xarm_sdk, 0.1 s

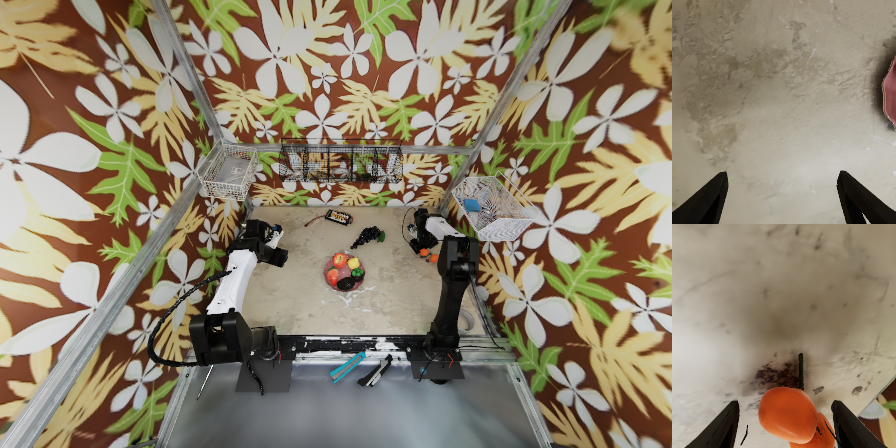R 423 -376 29, 1 -30 -95, 34 -89 29, 69. L 304 303 164, 40 -13 -91, -30 -95 0, 78. Camera -114 60 885, 63 0 -77, 0 -100 0
right.set_servo_cartesian([422.9, -376.4, 29.3, 163.3, 5.6, 19.3])
right.set_gripper_position(615)
left.set_servo_cartesian([304.2, 303.1, 164.2, 179.8, -25.1, -17.3])
left.set_gripper_position(695)

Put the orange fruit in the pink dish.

right.set_servo_cartesian([421.9, -378.5, 29.1, 162.8, 5.9, 18.9])
right.set_gripper_position(624)
left.set_servo_cartesian([304.2, 303.1, 164.3, 179.8, -25.2, -17.3])
left.set_gripper_position(696)
